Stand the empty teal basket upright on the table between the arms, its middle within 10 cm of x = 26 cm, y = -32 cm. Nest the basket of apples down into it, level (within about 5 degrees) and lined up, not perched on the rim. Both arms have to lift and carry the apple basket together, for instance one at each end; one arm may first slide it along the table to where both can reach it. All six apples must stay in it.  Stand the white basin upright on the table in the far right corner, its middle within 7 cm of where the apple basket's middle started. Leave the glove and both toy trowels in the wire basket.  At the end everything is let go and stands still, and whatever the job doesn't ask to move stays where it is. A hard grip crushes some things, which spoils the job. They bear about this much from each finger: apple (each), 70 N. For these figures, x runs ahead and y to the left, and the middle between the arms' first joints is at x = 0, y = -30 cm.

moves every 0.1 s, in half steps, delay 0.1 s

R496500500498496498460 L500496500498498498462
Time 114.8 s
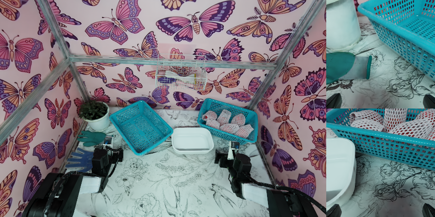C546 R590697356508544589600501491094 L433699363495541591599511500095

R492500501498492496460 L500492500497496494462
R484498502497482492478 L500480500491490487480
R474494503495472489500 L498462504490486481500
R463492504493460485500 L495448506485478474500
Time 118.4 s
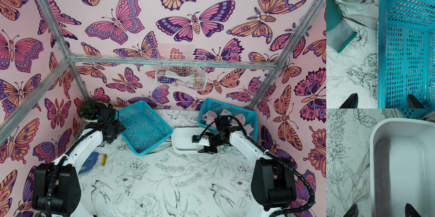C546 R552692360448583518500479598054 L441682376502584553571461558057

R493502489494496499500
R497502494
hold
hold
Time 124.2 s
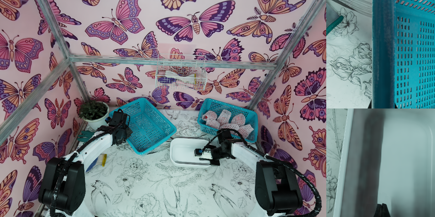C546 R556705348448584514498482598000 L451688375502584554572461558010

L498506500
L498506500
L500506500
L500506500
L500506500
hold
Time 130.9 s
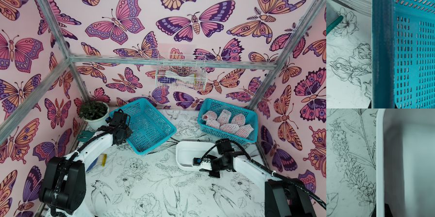C546 R553705334451586514507487599005 L451689376502585553572462558010

R496464518512498505497
R494468518512498505497
R495476514510498505497
R495488506504498504497
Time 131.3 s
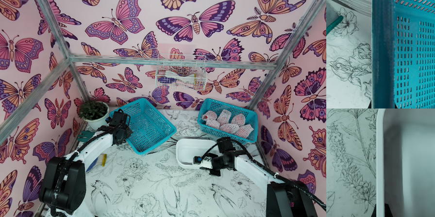C546 R553702336451585518507483598005 L451689376502585553572462558010

R496496502
hold
hold
hold
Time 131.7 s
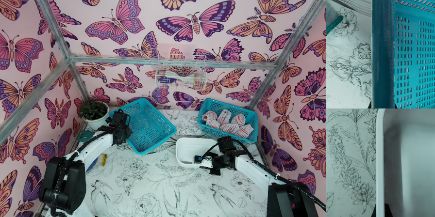C546 R553701336449584518506482598005 L451689376502585553572462558010

hold
R504500496500506500497 L502500498500504500491
R511500493500510500497 L504500496500508500491
R524496482500520500497 L511498491500520500491
R537498472498530500497 L518498486500530498491
R548498459496542500497 L526498479500542498491
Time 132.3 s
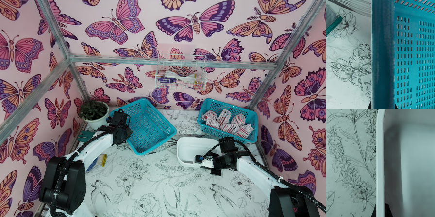C546 R554699335449583522510481598005 L452689376503585553575463555010

R557500458496548498497 L529498473500550498491
R563504458496554496497 L531496469500556496491
R568510461494556495497 L531490467502560496491
R570520463494558495497 L536486465503562494491
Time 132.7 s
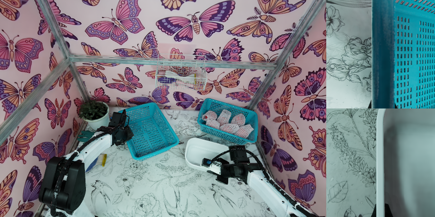C546 R562696328453582533531481593005 L455690374514585550585464538010

R572526465492560495497 L540486460501562494491
R572534467492558495497 L545490456499562494491
R573536469494558495497 L547492455497564494491
R575542469495552493497 L549490457497564494491
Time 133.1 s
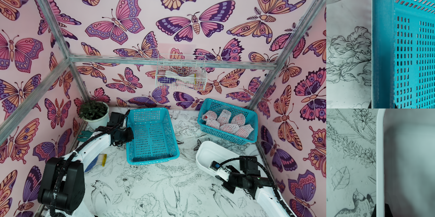C546 R571698322463583543555482582005 L459690372527585545592464513010

R575544469497546494497 L550488459497564494491
R569548475497532494497 L552490459497564492491
R563554476499522494497 L557502456493564491491
R546554483499510494497 L560510448489566493491
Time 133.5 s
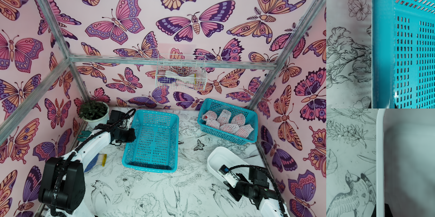C546 R582703317474584548572484568005 L464687370538584539593465486010

R531552487501502494497 L562512446487566493491
R515542495 L564508442487566493491
R506532501502496496497 L567504438485566490491
R502524500 L565506434485564490491
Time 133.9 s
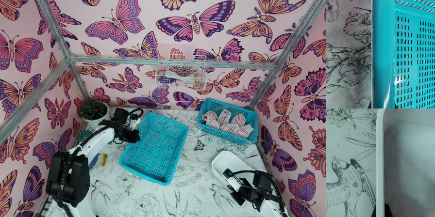C546 R587709315477584549574483565005 L471688368545585527586467461010

R500522496 L565510430483564490491
R501520492498500500540 L564514426481564492491
R499520490496502500540 L564516424479564492491
R499520488496502500527 L564516422479562492491
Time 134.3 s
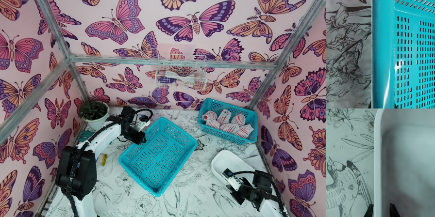C546 R587709317477583551573480566030 L480689366550586514571469437010

R498524484492502499500 L563516418477562492491
R498522484492502499500 L561516414477562492491
R501514490494502499500 L561516414475560493491
R503500492 L557516409475560493491
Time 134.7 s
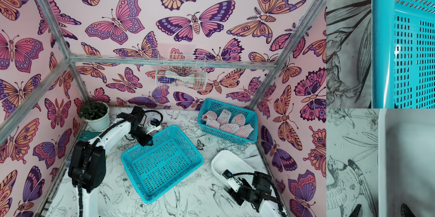C546 R587710316476583550573481566044 L489691362550587500551471419010

R501486494 L556514407472560495491
R497458492 L554518403470558495491
R497432494 L552520401470558497491
R498412504 L544530400468552497491
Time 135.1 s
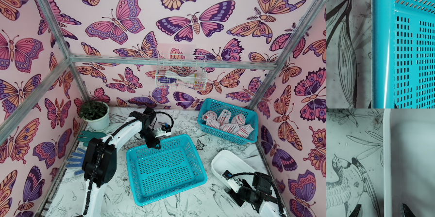C546 R587708315477583550573481566044 L500694358547587487525473407010

R493412505496498500500 L536538403468548499491
R494434516490496501500 L521544416470538499491
R497450528490494501500 L511550429474530501491
R503468549492490499500 L500546444476520502491
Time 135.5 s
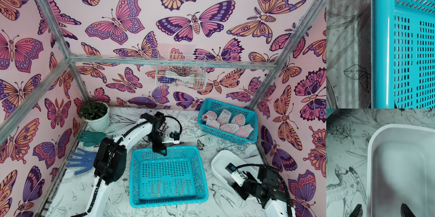C546 R587694319477582552571478567044 L508698351543586473506467406010

R508478563494488497500 L495542455482516502491
R511480573498486496500 L492534463484512502491
R512472584505484494500 L489530467486512503491
R513468590507484493500 L489530467486512503535
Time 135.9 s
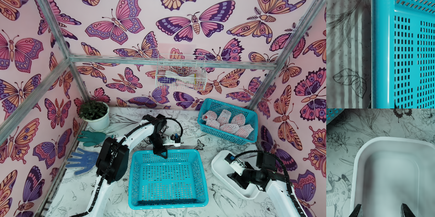C546 R588692328473585546568483572044 L509700349543585469503464407010

R511470592507482493500 L489530467488512503535
R509470589507482493500 L490528465485510505525
R509472587507482495500 L484524458481506506500
R507474585505480494500 L484522458479504508500
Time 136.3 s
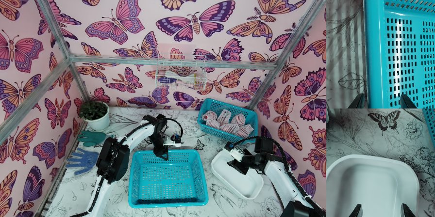C546 R591689342471585545562481576044 L510701350543585470499468405043

R506476583504480496500 L484516464481502508500
R502478581502480498500 L486498476488500503500
R498478576500480498500 L485490484492498499500
R496478576500478500500 L480468496499494492500
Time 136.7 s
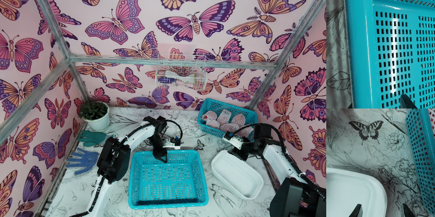C546 R594686357471584545556477580044 L508703347541584466497464407043

R494478576498478500500 L475448506507494487500
R495482570498478500500 L470422519516490482500
R493484566496480502500 L470398535525488474500
R488490541496484502500 L484400537527490475500
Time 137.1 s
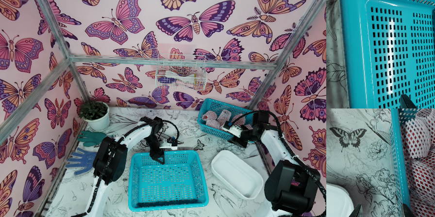C546 R596683372469584544548474584044 L504700345544583465499462408043

R487492533496484504500 L488400539527484475500
R485494527494484503500 L490414535522482478500
R485494527496486504500 L491428529518482482500
R486498521496488504500 L488432535516474485500
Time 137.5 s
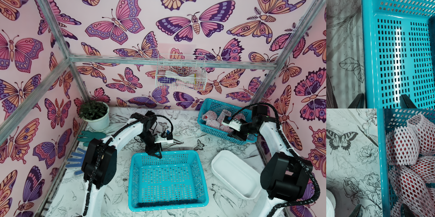C546 R598682379467584543543473586044 L501691349553581475501470405043

R483500506494490503500 L490434535515470487500
R483498506496492504500 L491436533513468489500
R483498504496494504500 L495440532513474489500
R484500502496494504500 L495444532513476491500
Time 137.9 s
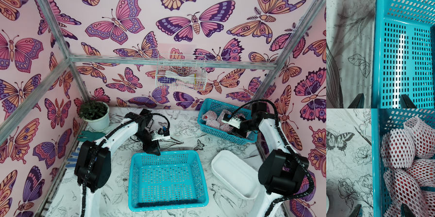C546 R598681382467585541541474587044 L499687351556581482511471405043

R484502500496494504500 L495448530513476491500
R484502498498494504500 L491450527513476493500
R484502498498494504500 L491448529513476493500
R484502498498496504500 L491448531515478493500
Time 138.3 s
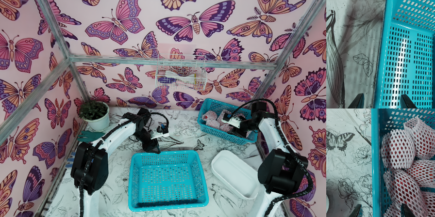C546 R598681382466585541541474588044 L498685352558580487519471406043

R486502499 L491450531515478493500
R490500501 L491456527515482495500
R496500502 L491458525515486495500
L494458523515490495500
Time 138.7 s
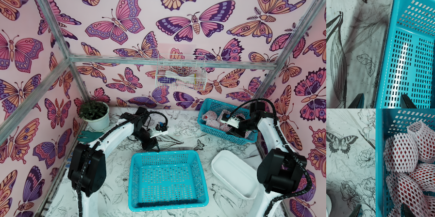C546 R596681382464585539539475589044 L497683353560580490524471408043

L494460521515490495500
L494460521515492495500
L494460519515492495500
L494464518514494497500
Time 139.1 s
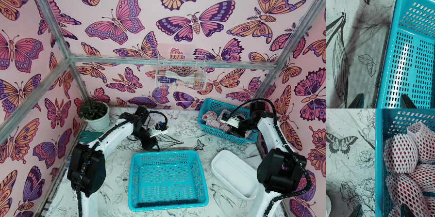C546 R596681382464585539539475589044 L497682354560579492526471408043

L497476512510496499500
L499492508
L502502504
L502504502
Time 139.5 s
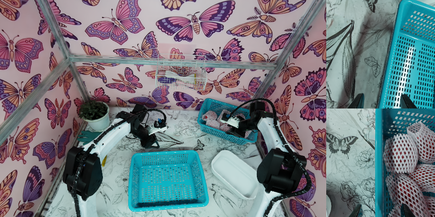C546 R596681382464585539539475589044 L496678356561579498528476407043

L502504502
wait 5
R500506500
R500512502
R499528506
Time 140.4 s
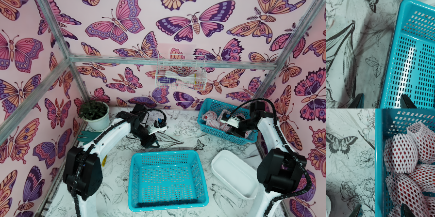C546 R596681382464585540539475589044 L496678356561579499528477407043

R499544510 L500504500
R499558512 L500504500
R499560514
R499554514
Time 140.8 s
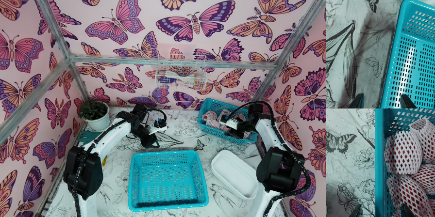C546 R595688383464585539539476589044 L496678356561579498528477407043

R501534514
R501526512
R501524510
R499528508
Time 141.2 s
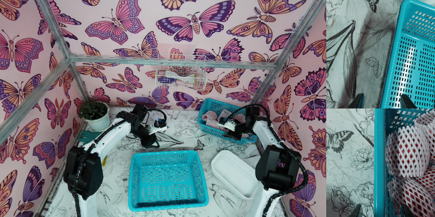C546 R596692385464584540539475589044 L496678356561579498528477407043

R497532506
R498530504
R498528504
R500528504
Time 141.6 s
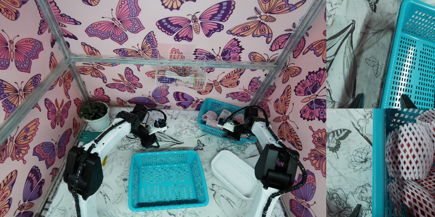C546 R596695386464584540539475589044 L496678356561579498528476407043

R500524502
R498520500
R498514500
R498512498
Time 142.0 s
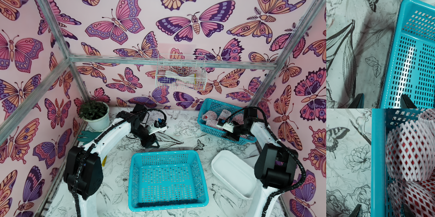C546 R596697386464584540539474589044 L496678356561579498528476407043

R498512498
R498512498
R498510498
R500508498498502500460
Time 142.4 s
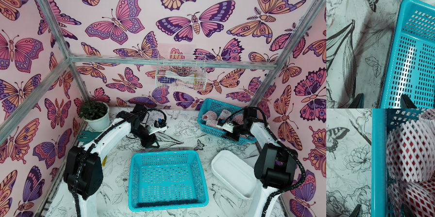C546 R595698386464584540539475589044 L496678356561579498528476407043

R502504498498502500460
R502502500498500500479
R502502498498500500489
R502502498498500500489
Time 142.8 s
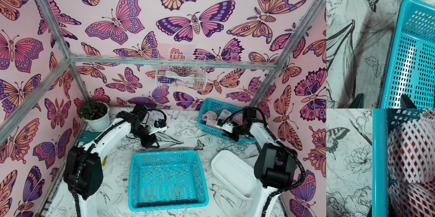C546 R595698386464584540539475589013 L496678356561579498528476407043

R502502498498500500489
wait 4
R494500499 L498500504500496498500
R486502497500498500490 L493498507500490498500
R469502491500494500490 L486498517500480498500
R449502485500492500490 L477496526500468498500
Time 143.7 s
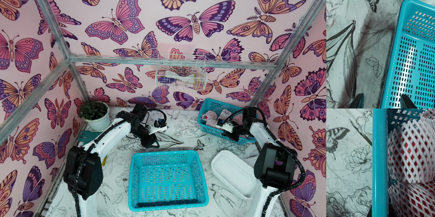C546 R595698386464584540539475589013 L496678357561579499529476407043

R422504476498488500490 L468492535502456498500
R399502470498482500490 L463480545506448499500
R379504464498476502490 L461470552508444497500
R368504456496472504490 L460468558510442497500
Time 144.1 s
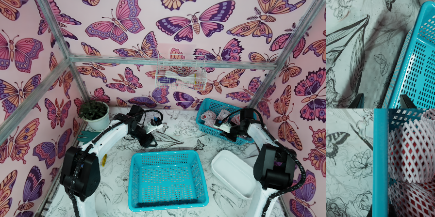C546 R591698386466584542539473588013 L492680361560579508545474415043

R364504454496470504490 L458472558508440497500
R366504454493470505490 L456476558508438497500
R370504455494470503490 L456474558508438497500
R372504455492470503490 L454472558510436497500
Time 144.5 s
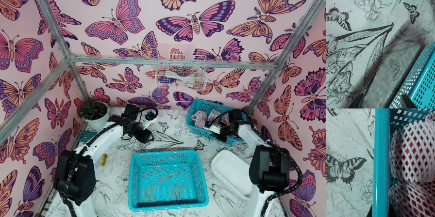C546 R574698385463584539531471591013 L486679368555579525568474432043

R374504453492470503490 L454470560510436497500
R374504453492468503490 L452470559510436497500
R376504455494468503490 L450468561512436497500
R380502458494470503490 L448468559512436497500
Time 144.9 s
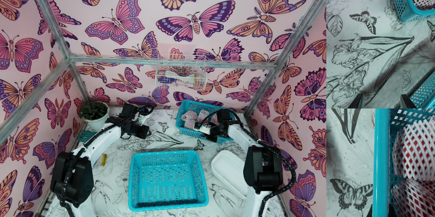C546 R561698384460584536524472593013 L481679375547579538583475450043

R381502460494470503490 L448468557512434497500
R381502462494470503490 L446468557510434497500
R383502464496470504490 L448468553512438497500
R383502462496470504490 L453466551512444497500
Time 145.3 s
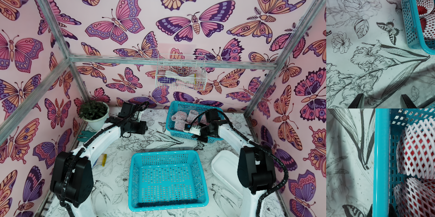C546 R547698382457585531516473595013 L476678381535579550593475474043

R383502460496470504490 L461466548512454497500
R384502458496470504490 L467468543512462497500
R388502456496470504490 L474478534510472499500
R392502455496472502490 L479488524508480501500
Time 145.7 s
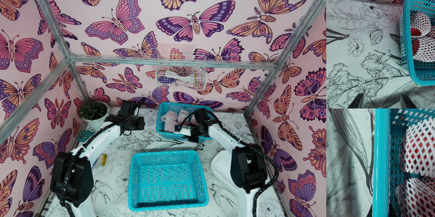C546 R531698380454585527507473596013 L472675385526578557596475491043

R404502454496474502490 L484490520508486501500
R416502455496474502490 L488488519508488501500
R434502457496478502490 L488488517510490501500
R448502461496480502490 L488486517510490501500
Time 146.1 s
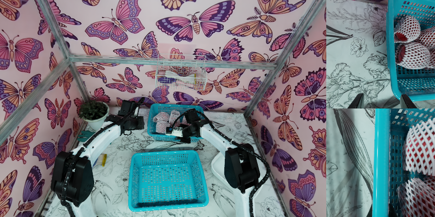C546 R522698378453585525502473596013 L471675386524578558597475494043

R461502464496482502531 L490488515508492501500
R465502466496484502531 L493492509506496501500
R469500469496484504523 L496496504
R481490486500490504500
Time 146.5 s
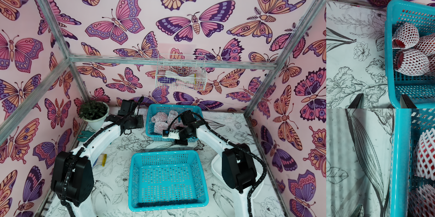C546 R518700375453586520497476597042 L470674388521576561597476496043

R487486491501492506500
R487486491501492506500 L500502496
R489476489501492506500 L500502496
R489466487499494506500 L501502494
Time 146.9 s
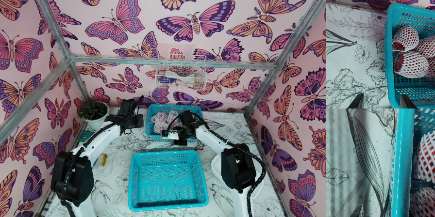C546 R517701374453586520496475597042 L470674388521575562597476496043

R492440481499496506500 L500502496
R494416477499496506500 L500502496
R507400473499500506500 L500500496
R521386468499504506500
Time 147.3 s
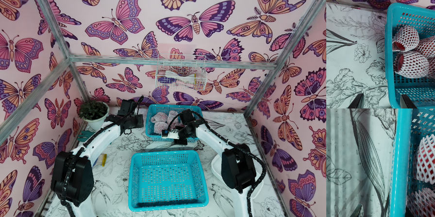C546 R517698373452586518495477597042 L470674388521576562597476496043

R547394469499510508500
R567410471497516510500
R589438475495524510500
R606464485493528507500
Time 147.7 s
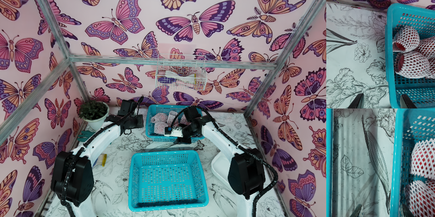C546 R521686368449585516497479598042 L470674388521576562597476496043

R606476489491530507500
R600474490493530507500
R596472486495530508510
R594470483497528508510
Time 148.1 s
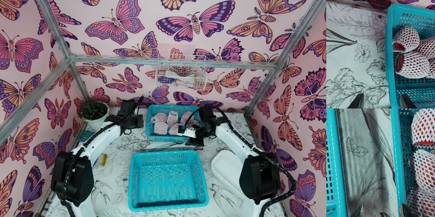C546 R537685365449584516510487599044 L470674388521576562597476496043

R594474481497528508506
R594480481497528508500
R595488477495528508500
R593490477495528506500
